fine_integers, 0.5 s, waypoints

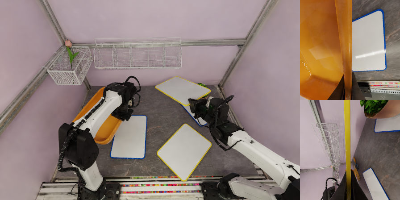R 388 -170 255, 89 34 -29, -26 -15 -95, 6. L 328 212 176, 9 19 -98, -36 -91 -21, 10. Camera -45 56 793, 63 -1 -77, -1 -100 0
38829,-16954,25470,-16429,10744,-8539,588,32799,21191,17602,-28855,5537,-746,1042

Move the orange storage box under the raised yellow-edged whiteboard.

38829,-16954,25468,-16431,10735,-8533,0,42021,15898,14058,-25276,15334,-1373,0
